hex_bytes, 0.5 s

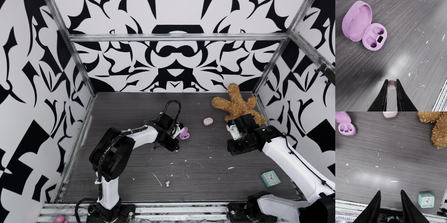R 310 728 359, -4 96 28, 97 -2 23, 40. L 53 836 418, 52 85 6, 65 -35 -67, 19. Camera 879, 1 78 62, 100 -1 0

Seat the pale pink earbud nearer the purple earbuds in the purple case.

80080080080080080093B8D06A07B374AAAFB8BD25
